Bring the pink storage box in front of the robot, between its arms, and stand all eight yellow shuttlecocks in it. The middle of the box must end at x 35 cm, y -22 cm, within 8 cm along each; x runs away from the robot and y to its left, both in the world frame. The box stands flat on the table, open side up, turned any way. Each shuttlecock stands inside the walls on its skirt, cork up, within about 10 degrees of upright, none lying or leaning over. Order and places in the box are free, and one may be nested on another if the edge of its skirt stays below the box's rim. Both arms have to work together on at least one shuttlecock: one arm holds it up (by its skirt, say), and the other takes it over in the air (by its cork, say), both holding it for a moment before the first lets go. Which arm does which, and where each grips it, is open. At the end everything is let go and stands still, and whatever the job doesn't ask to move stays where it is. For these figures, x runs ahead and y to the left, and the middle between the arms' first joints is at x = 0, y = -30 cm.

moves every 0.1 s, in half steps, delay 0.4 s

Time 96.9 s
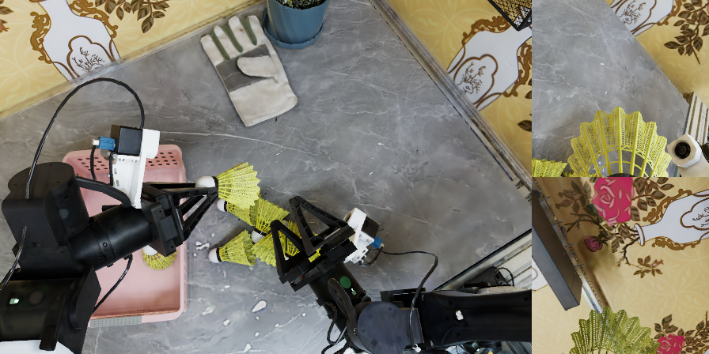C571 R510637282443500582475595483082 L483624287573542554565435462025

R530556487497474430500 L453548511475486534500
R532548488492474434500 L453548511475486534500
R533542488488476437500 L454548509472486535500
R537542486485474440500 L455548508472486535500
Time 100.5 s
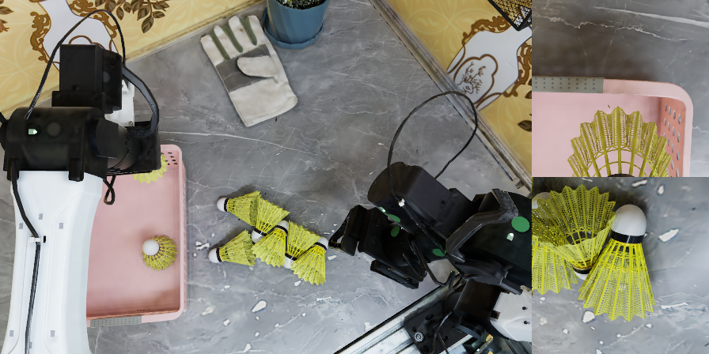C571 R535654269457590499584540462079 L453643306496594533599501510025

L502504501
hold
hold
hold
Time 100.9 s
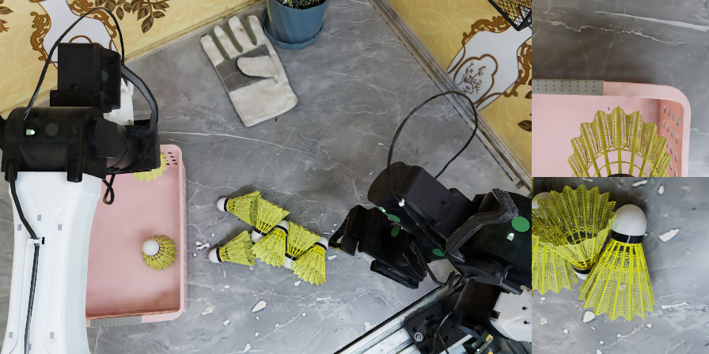C571 R535654269457590499584540462079 L453642307496594534599501510025

hold
R483516493502504501500 L501524494
R469534486502506501500 L502550488500500496500
R457552479502508501500 L502566488
R456566481501512498500 L502540508514500494500
R455568492501516498505 L504520527523500494500
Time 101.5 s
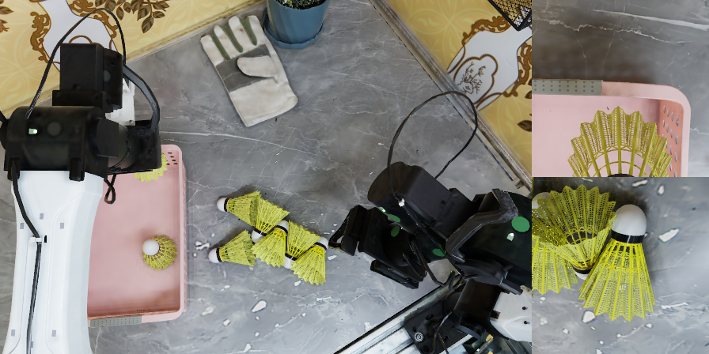C571 R535654269456590499583540462079 L453644307496594533599501510025

R453564500504518502505 L503518529523500494500
R454564505505516503500 L504516522521502495500
R459564505504514505500 L504512518519502494500
R464556508504510505500 L502498517518502496500
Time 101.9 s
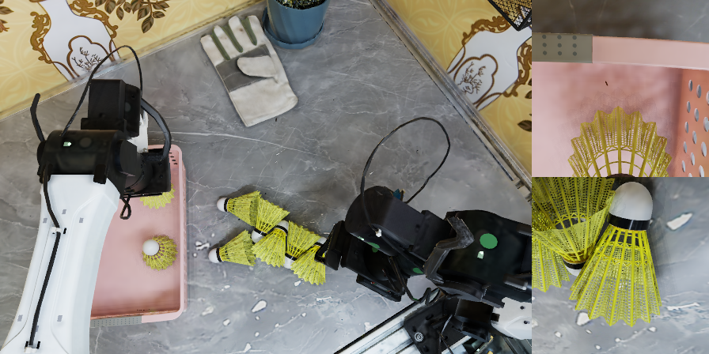C571 R530661265458591498584539462079 L453661301496597523599501510025

R470548509504508505500 L503496515515502497500
R477538508504506505500 L502500510513500498500
R483532507504504502500 L501504503508500498500
R489530503 L502502496
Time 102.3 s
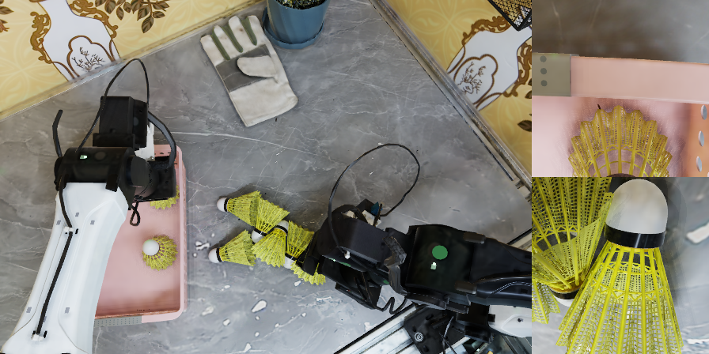C571 R524670264459591500583538458083 L454669303497596527599500510025

R495528502 L503500495
R500524500503502499495 L503500490499502497522
R505522498503502499495 L503500490499502497522
R508520498502502496490 L503500490499502497514
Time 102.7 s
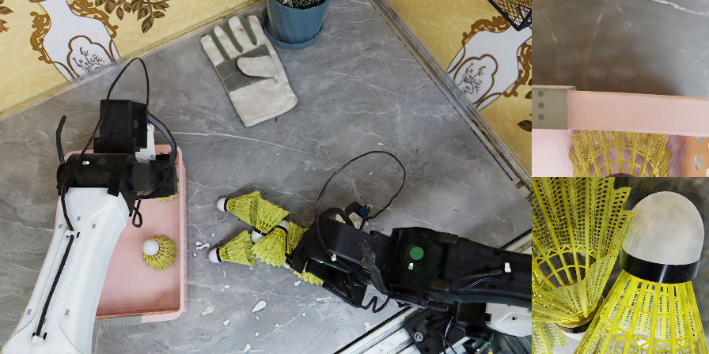C571 R520675265457590502581539457083 L454669306497594533599499510025

R508518498502502496490 L503498490
R508518498502502496490 L501494494
R508518498502502496490 L500486500
R508516498502502496490 L501484503
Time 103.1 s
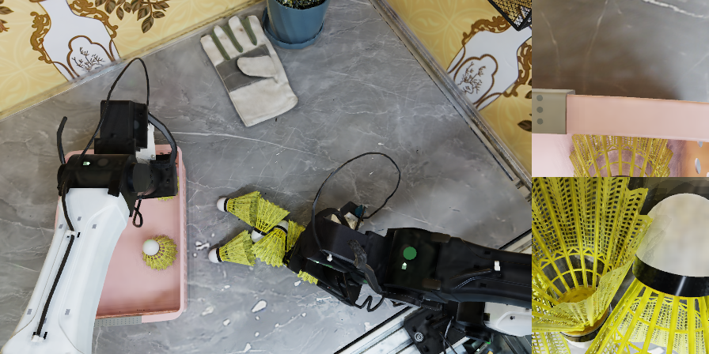C571 R519676265456590502580541457075 L454670305497595532599500511045

R506510501502502496490 L498482504
R509510500500500496490 L498484504
R509510500500500496495 L498488504
R510510498500500496495 L496494503
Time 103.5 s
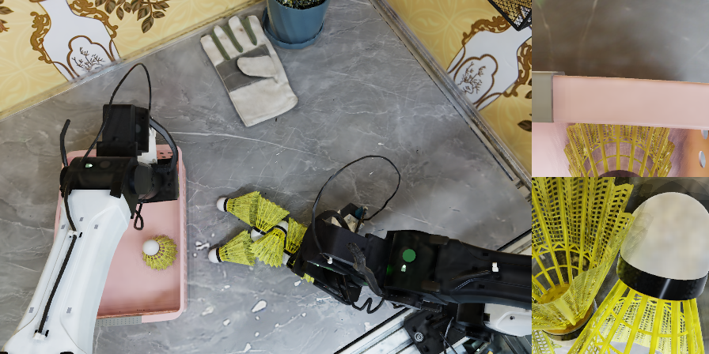C571 R519677265455589503580541457063 L454672304498595531599499510045

R512480499500500496495 L498486499
R512450499498500495505 L497476496
R507434499507490499500 L498464495501502498500
R496418503516478509500 L499454493505506496500
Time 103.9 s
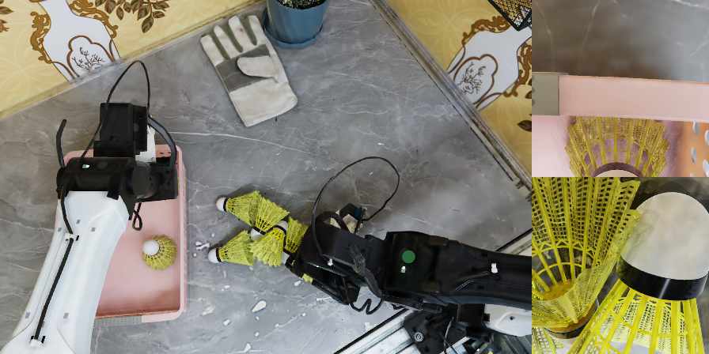C571 R518677265455589503580542457063 L454670304498595532599498510045

R486420506525466516500 L498448495506512492500
R480426507531458519500 L498450495507516490500
R469432511534454521500 L500460491507520490500
R460434515535452523500 L503466490507522488500
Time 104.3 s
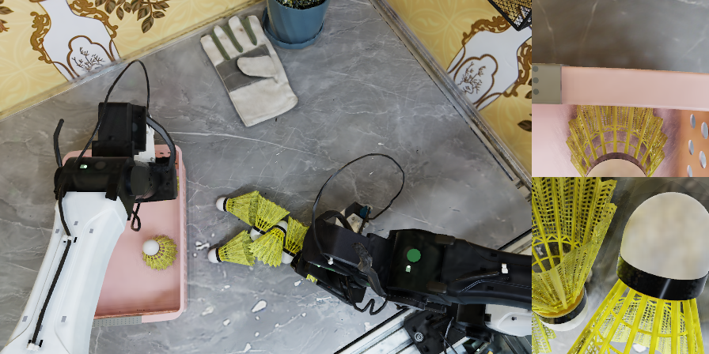C571 R521672265458591504582540459063 L455667303499595533600498509045

R451434519538450527500 L507470488507524488500
R441434525538450532500 L508474486505524487500
R435434529538450534500 L509476482505524487500
R430436528537448536500 L509476482505526487500
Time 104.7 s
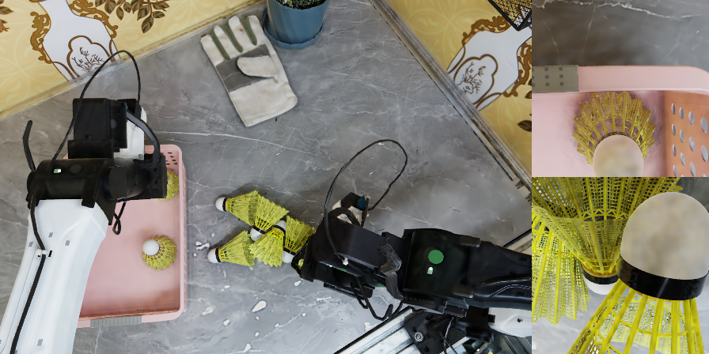C571 R520668266454589506586546478063 L454660303505593537600493503045

R428440525537446536500 L511476479505526487500
R428444525537446533500 L511476479506526485500
R429446523538446534500 L511478476506526485500
R429444523538444534500 L511478474506526485500
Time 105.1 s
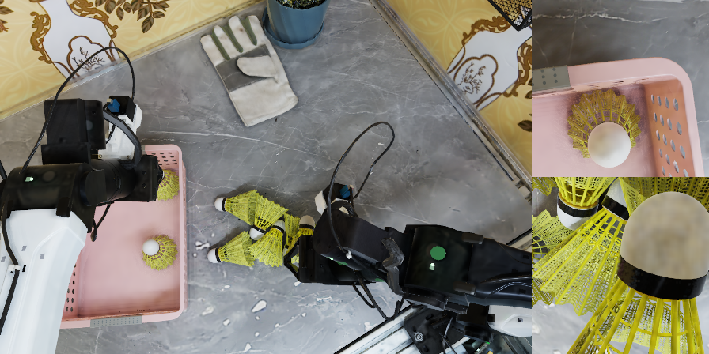C571 R516665269447584509585553504063 L454654302515590541599488492045

R427442522539444537500 L513478475506526485500
R429442523539444537500 L514476474504526484500
R427438522538444539500 L514476474504526484500
R427434522538442539500 L514476474504526484500
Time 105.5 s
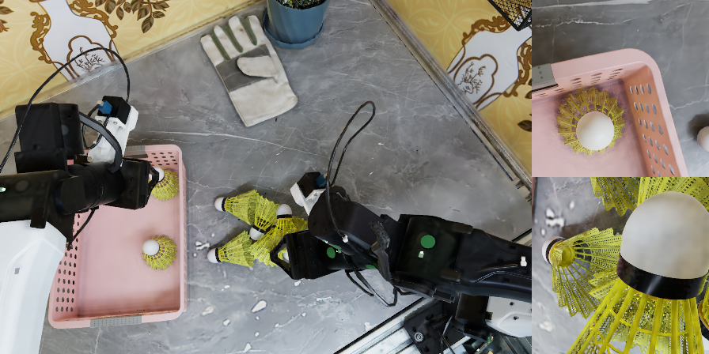C571 R510664272439579508577556531063 L454650300525587543596482480045

R425428521540442540500 L514474474507526483500
R422424522542442541500 L514472474507526483500
R425422521544442542500 L514470474507528483500
R427426522542442541500 L515470472507528483500
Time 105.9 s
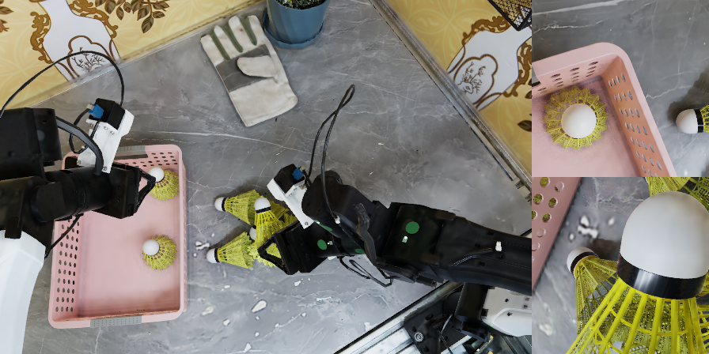C571 R505664276432574503563556554063 L454646297534584543593478470045

R430426521542442541505 L516468475507528483500
R431428522542442541500 L515462476509526482500
R435430520542442541505 L516456479512526482500
R500500500500500500505 L500500500500500500500
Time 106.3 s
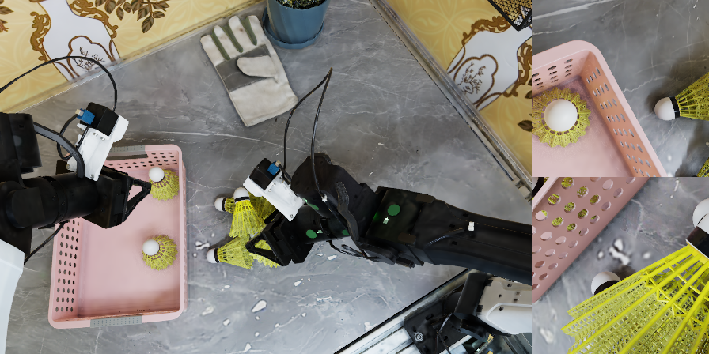C571 R497663279426567495540550577058 L454642293545579541586473458045

R500500500500500500500 L500500500500500500500
R504496500
R486472504502496508500
R484466505503496511500 L505502498
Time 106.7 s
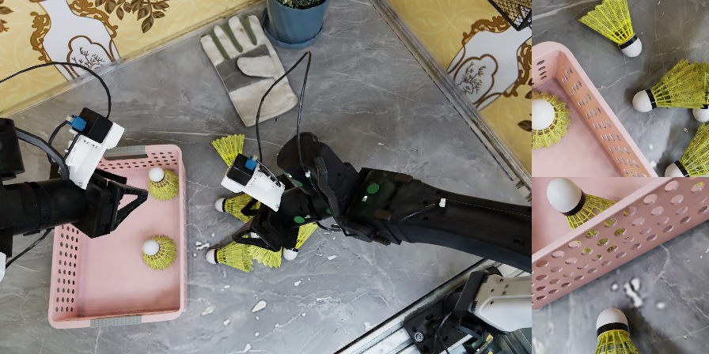C571 R491661283423562489521542588052 L454639290552575540581470449045

R482466504502496513500 L507502499
R482466504504494514500 L505502498
R482464504504494514500 L504502500
R484448517498506504514
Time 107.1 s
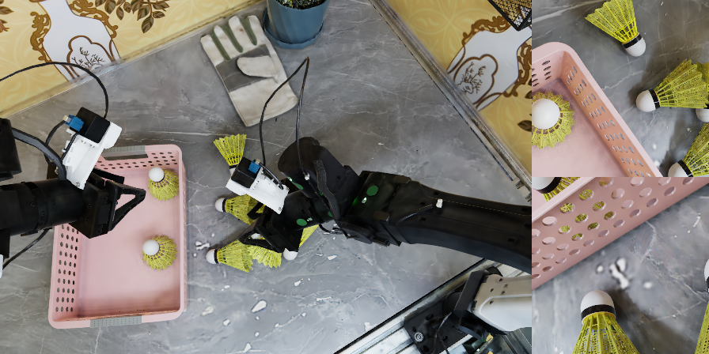C571 R494665282426566490527543586049 L454639291552576540582471450045

R489432528492516494500
R495432543484526483494
R508448552478534473490
R518470560474538463500
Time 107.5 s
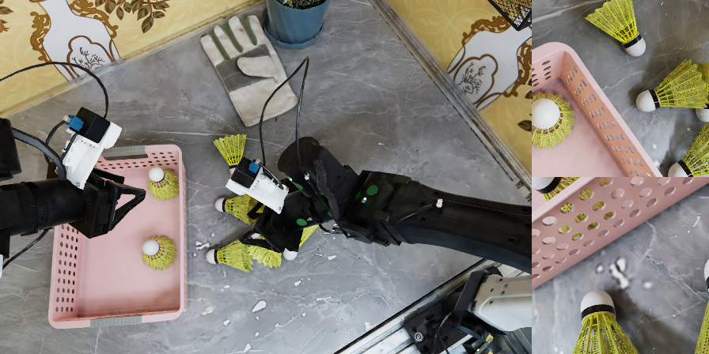C571 R493664283425566490526543587055 L454639291552576540582471450045

R522490560471540457500
R526500557468540453507
R528500554468542453507
R529502556469542456510
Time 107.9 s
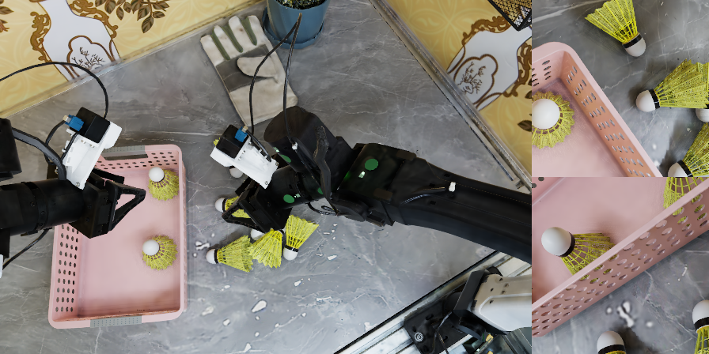C571 R489649291427568496538545581052 L454639291552576540582471450045

R528506558469542456507
R529518561469542456510
R529526561469540456506
R532528533476530464500
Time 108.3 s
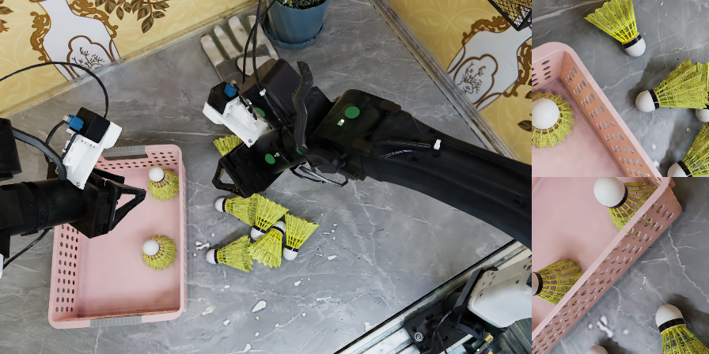C571 R487645302439580500559545567062 L454639291552576540582471450045

R533528527477528467507
R531524523479526468507
R520518534479526471500
R523522524484520475500
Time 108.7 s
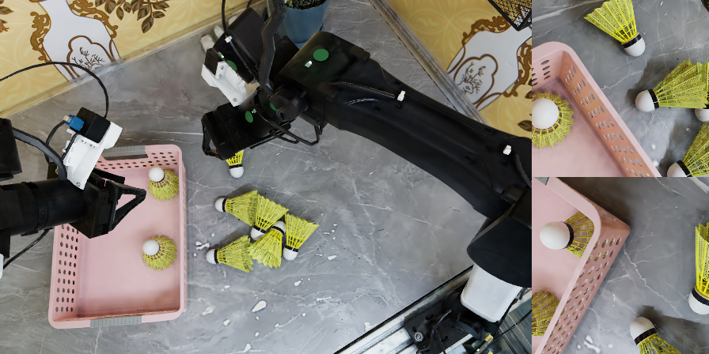C571 R486645314452588500576541550071 L454639291552576540582471450045

R531524514484518475506
R531520510485516478506
R522514514486516479500
R522518514487516482500
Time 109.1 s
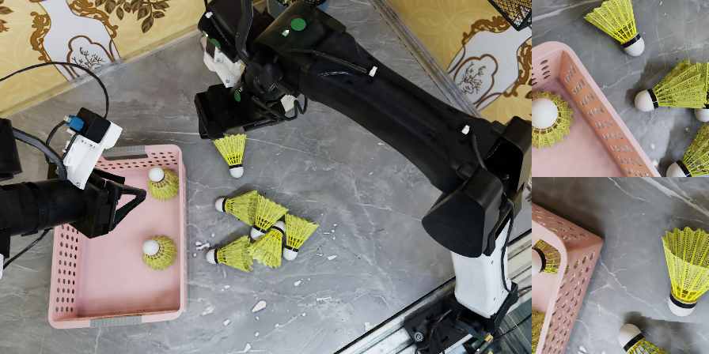C571 R486646320460592499584537540077 L454639290552576540581471450045

R525520513488516480500
R528522508486514479500
R524518511488514480500
R527520505487512482500
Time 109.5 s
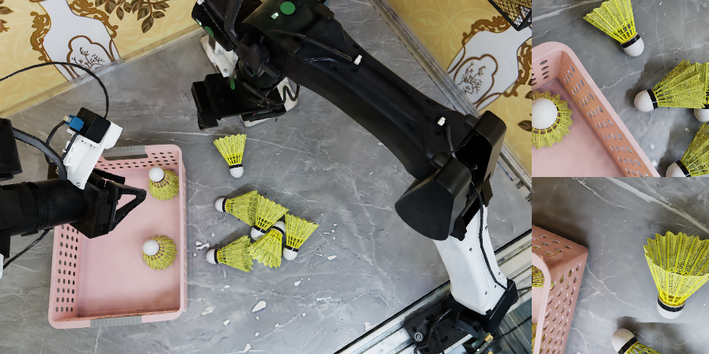C571 R486646323465593498588534534083 L454639290552576540581471450045

R531522496487510482500
R533522488487508482500
R531516489490506485500
R524514493491504488500
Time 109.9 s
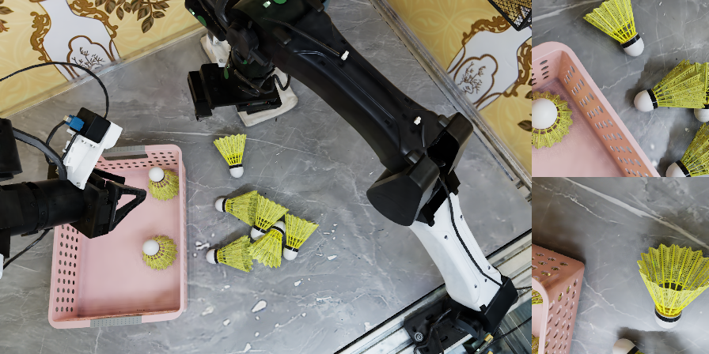C571 R485646326467594498590532529083 L454639290552576540581471450045

R523514494492504489500
R521514495492504489500
R518512492494502490500
R516510488493502492500
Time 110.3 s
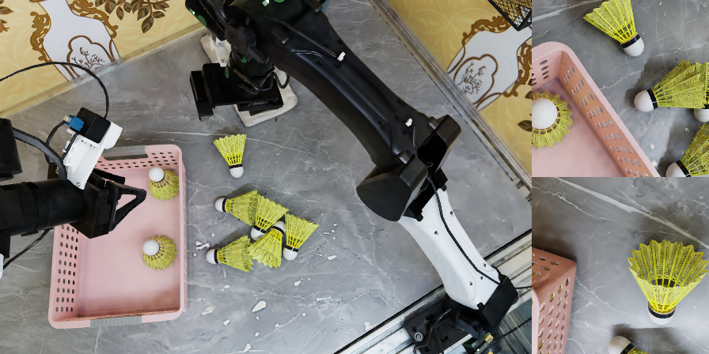C571 R486647326470595496591530527083 L454639290552576540581471450045

R515506485493500492500
R515504485493500492500
R515504485493500492500
R515504485492500494500
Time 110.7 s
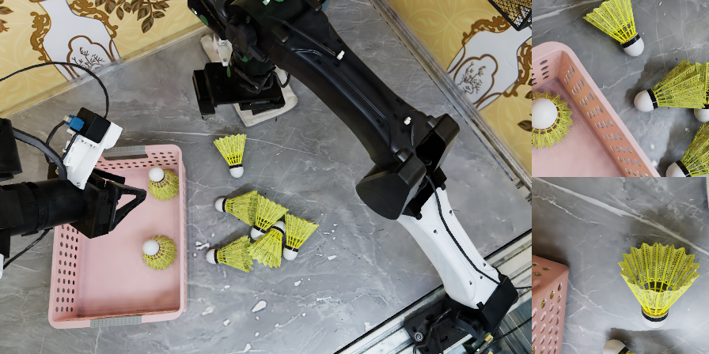C571 R487648327471596497592529526083 L454639290552576540581470450045

R513504484492500494500
R513504484492500494500
R513504484492500494500
R515504485492500494500
R515504485492500494500
R513504484492500494500
R515504485492500494500
R515504485493500492500
R515504485495500493500
R515504485495500493500
R514502487494500494500
R509490491
R507486490
R509486491
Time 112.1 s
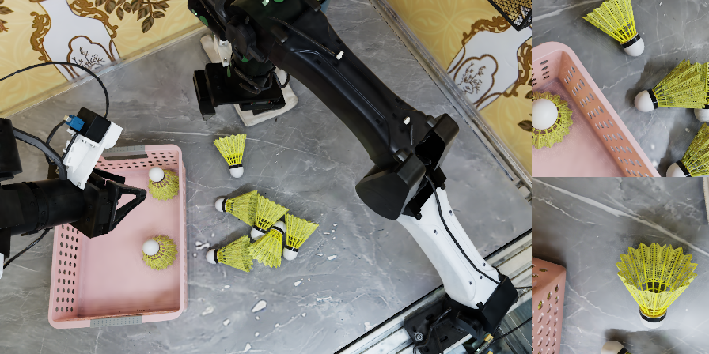C571 R488649326472596496593528525083 L454639291552576540581470450045

R507512495497500496500
R506538497497502494500
R503534499
R483534516507504504500
R464526533516504513500
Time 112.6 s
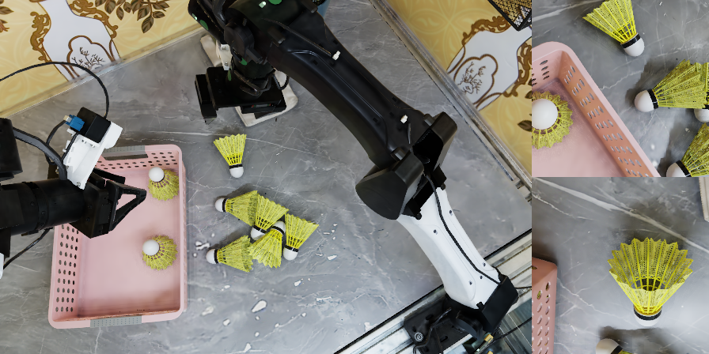C571 R488651326474596494593526524083 L454639291552576540581470450045

R458528541519504515500
R449514552524502522500
R443512556528502524500
R444512554528502524500
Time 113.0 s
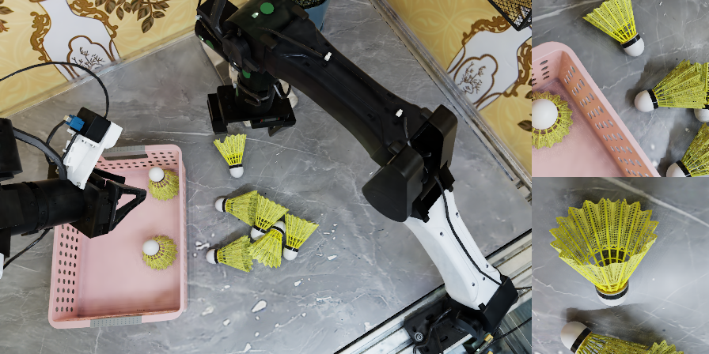C571 R495658320486598483596517520083 L454639291552576540581470450045

R444512554528502524500
R442508553528500524500
R440504552528500524500
R441504550528500524500
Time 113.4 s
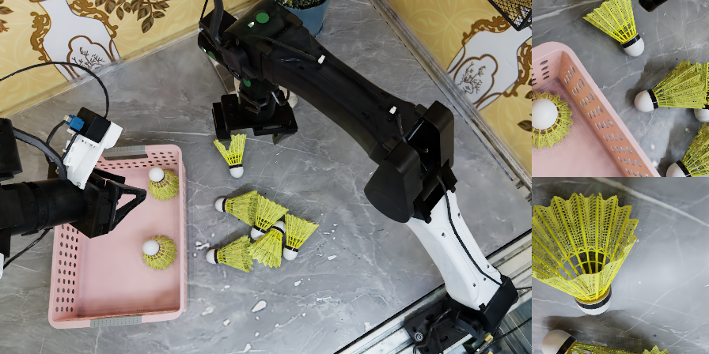C571 R496663320489598481597514518083 L454639291552576540581470450045

R442510548526500523500
R443510547524500522500
R443500547525498525500
R443498547525498525500
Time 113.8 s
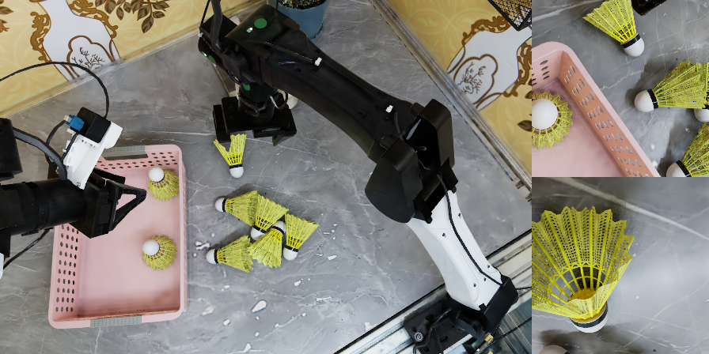C571 R496666320489598482597514517083 L454639291552576540581470450045

R444498545524498522500
R444496545524498522500
R444494545523498524500
R445494543523498524500
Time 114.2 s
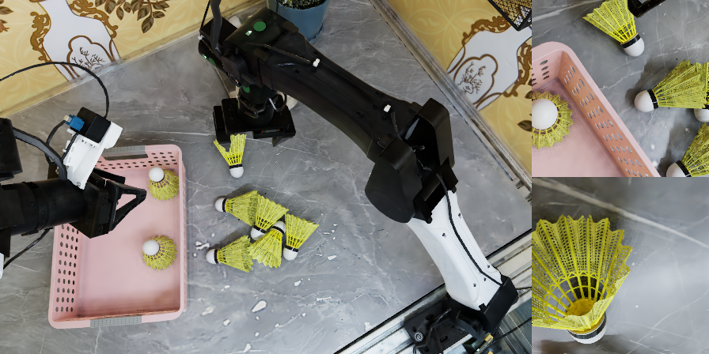C571 R495668321489598483598514517083 L454639291552576540581470450045

R449494541523498521500
R457494538519500519500
R465494531517500516500
R472494526513500514500
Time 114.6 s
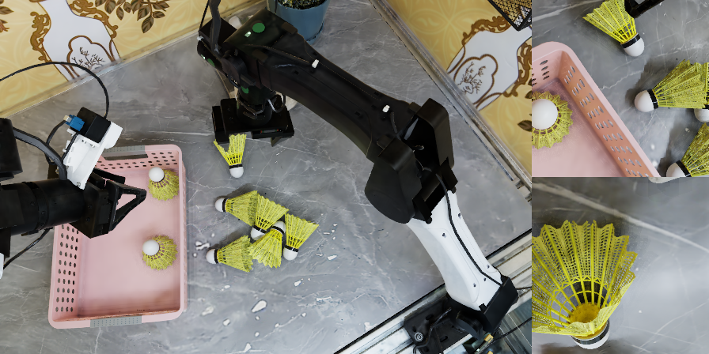C571 R494668321488598485597515517083 L454639291552576540581470450045

R480496521510500510500
R486496513505500507500
R494496508
R498496504
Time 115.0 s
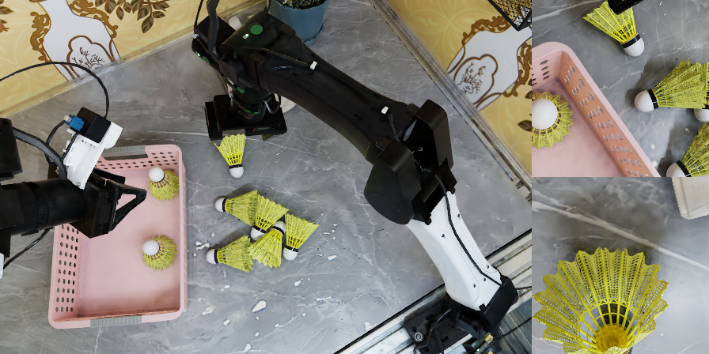C571 R490668324483598490596519519083 L454639291552576540581470450045

hold
hold
hold
R491526504
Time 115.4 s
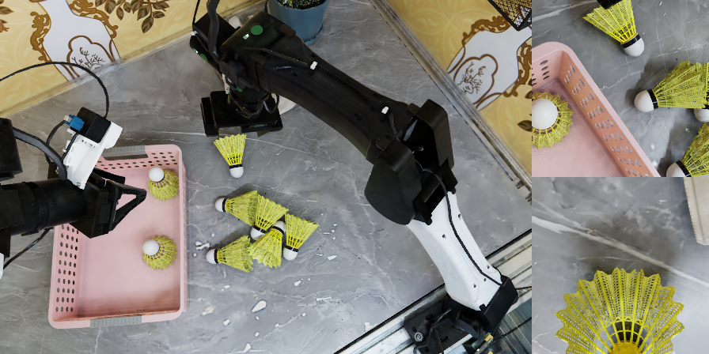C571 R488668326480598493596521519083 L454639291552576540581470450045

R484554509501502503500
R480566507
R484574500
R484560500
R485554499
R488552496
R490552493
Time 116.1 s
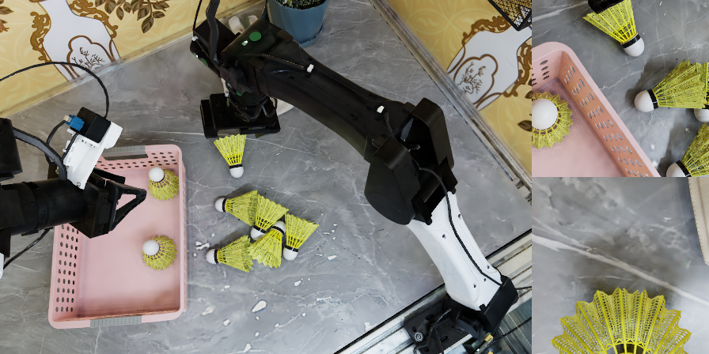C571 R487673327479598494596522519083 L454639291552576540581470450045

R496548491494500494495
R497546489494500494495
R501544489495498493490
R501546489493498492490
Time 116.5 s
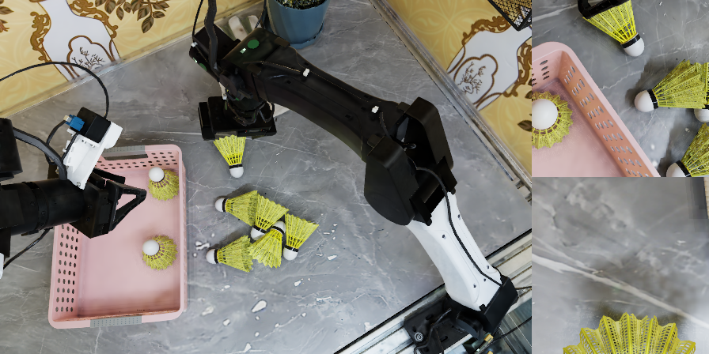C571 R485675328476597496595524519083 L454639291552576540581470450045

R501546489493498492490
R503546490493500492490
R503540490495500493490
R504528493496500495490
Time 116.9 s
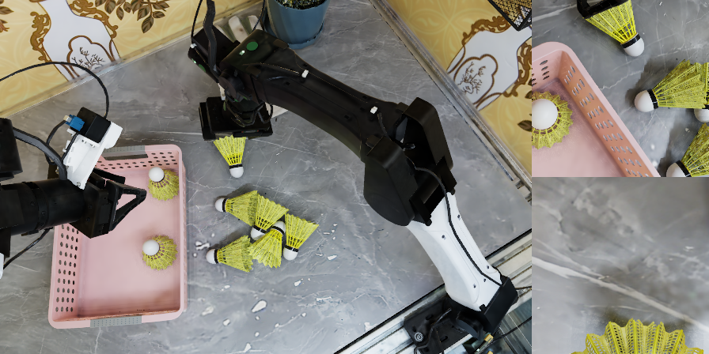C571 R485675328476597497595525519073 L454639291552576540581470450045

R504528493496500495490
R506526494496500495495
R506526494496500495495
R506498494496500495495 L509502491512494502500
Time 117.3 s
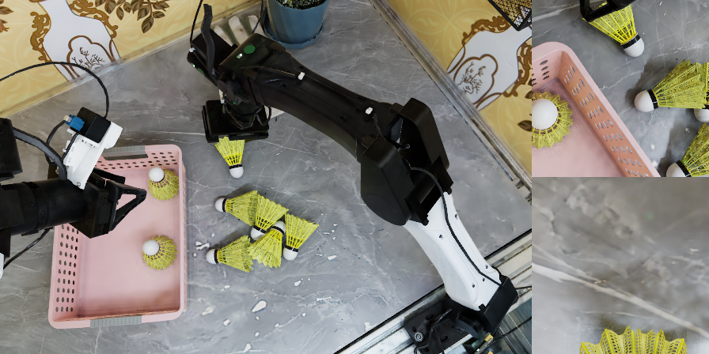C571 R484677328476597496595524519062 L454639291552576540581470450045

R506470494496500495505 L517502484525486504500
R506444494491502500500 L525498475537480506500
R506420492486504504500 L523470487551476511500
R506402489476510515500 L513454505560474514500
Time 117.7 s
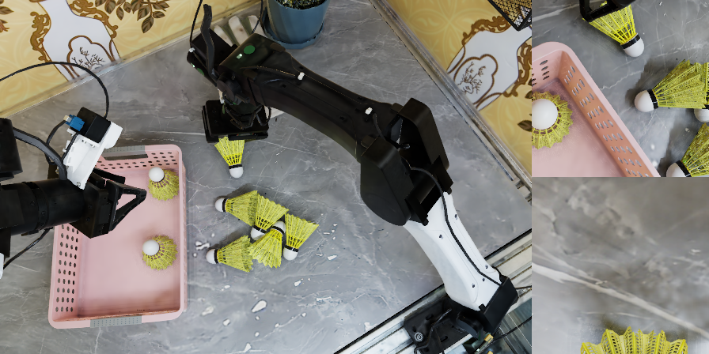C571 R484677328477597496595524519062 L454640291552575541582471450045

R506400485466514520500 L508456511562472515500
R508414468455518524500 L505466512559470513500
R508428456448518524500 L505468507559468513500
R501442435444518524500 L504464509560466512500
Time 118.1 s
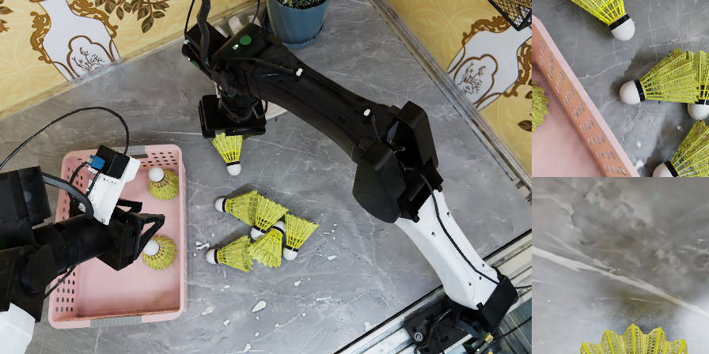C571 R483672328476597493595525518062 L460645282548572550585475453045

R482438429446516528500 L503458506562466511500
R471438423449516532500 L501452507562464511500
R459416433456518540500 L500448504563464509500
R456400438462518541500 L497446505562464508500
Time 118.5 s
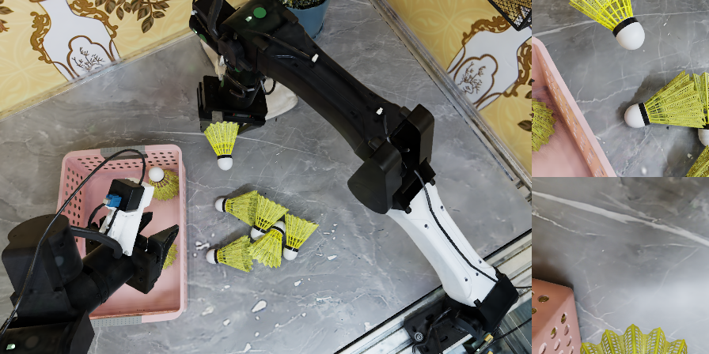C571 R482662324464590476593538503062 L466646278538561570591492459045

R451396448468514542500 L494444503558466506500
R456404456475510539500 L486442504554468506500
R469420470481506531500 L481442506544474503500
R477426474486506526500 L480442503538476500500
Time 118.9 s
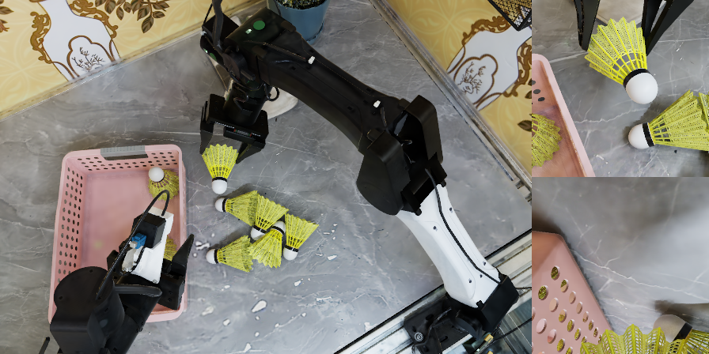C571 R480664313456578456590540482062 L471648276527546584594505467045

R480424478489506526500 L484448500534480500500
R483426477488504523500 L487458495531482501500
R480422478489502524500 L488464493530484500500
R482424479491502525500 L488466493527482501500
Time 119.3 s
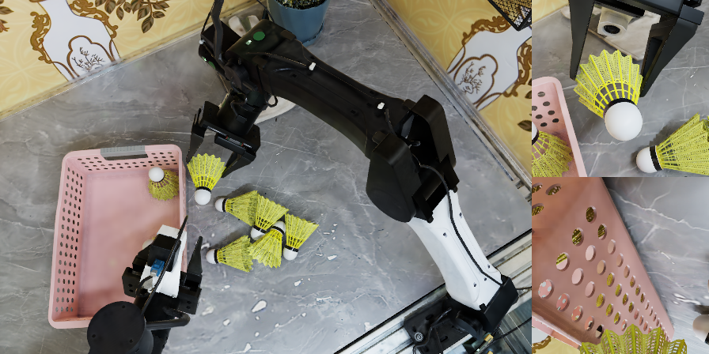C571 R476660307447568449585545472062 L472646276519534592596512476045

R487426477490502522500 L488468493525484500500
R487428477490502522500 L488472493524484502500
R488426484495502522500 L484478496520486501500
R492426489499502520500 L484482496515486501500
